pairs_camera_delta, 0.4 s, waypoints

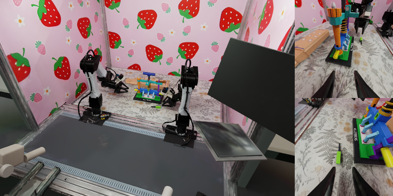R 127 38 1382, -77 37 52, 21 -63 75, 41. L -166 -67 1468, 94 31 16, -5 57 -82, 44. Camera 872, 0 -82 -58

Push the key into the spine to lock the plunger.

R: position x=-4 y=+13 z=-8 rotation rx=-4.1 ry=-2.0 rz=+2.9 grip=+1 | L: position x=+0 y=+0 z=+0 grip=+1
